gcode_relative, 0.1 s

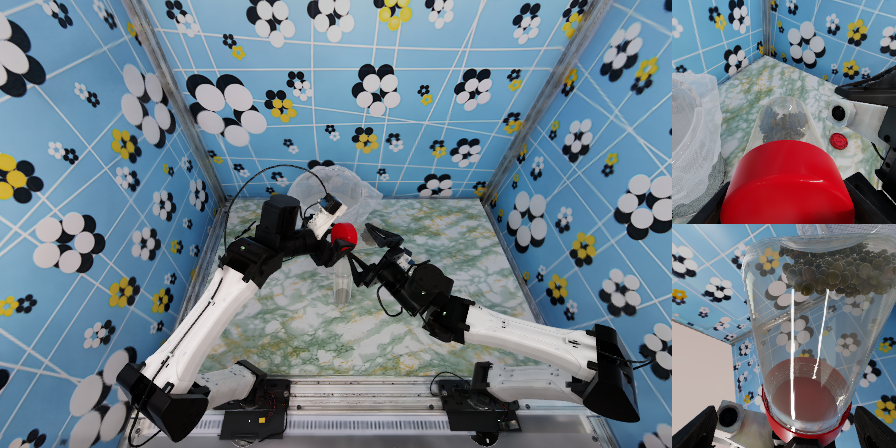R 256 21 357, 79 61 7, -24 42 -88, 92. L 275 64 354, 44 -79 -44, -85 -52 9, 69. Camera -118 77 881, 64 0 -77, 0 -100 0

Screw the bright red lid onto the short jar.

T1 G91 G1 X-4.8 Y-4.7 Z-0.3 A0.0 B0.1 C-0.3 S92.4
T2 G91 G1 X-0.1 Y2.6 Z-0.1 A0.3 B0.0 C0.3 S27.8
